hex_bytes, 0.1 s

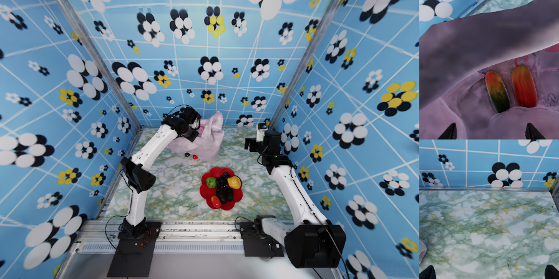R 251 545 444, -1 50 86, 100 0 1, 92. L -122 570 511, 2 84 54, 83 29 -48, 61. Camera 799, 0 77 64, 100 0 0

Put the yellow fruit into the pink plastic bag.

8008008008008008000007D68E170077180A8F4395
